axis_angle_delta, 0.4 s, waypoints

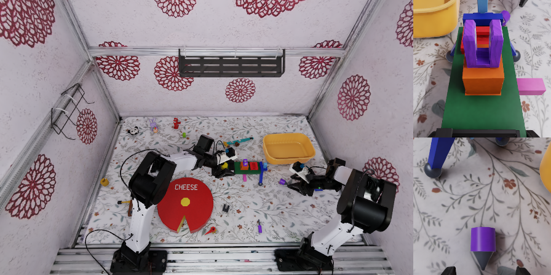R 302 -335 44, 38 60 -71, 85 -52 1, 46. L 362 -60 71, 1 -87 -50, -100 0 -1, 60. Camera -129 61 885, 64 -1 -77, -1 -100 0

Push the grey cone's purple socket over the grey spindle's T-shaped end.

right position: 1.5 2.6 -2.7; rotation: 0.21 0.44 0.87 0.6; gripper: 4.6
left position: 0.0 0.0 0.0; gripper: 4.8
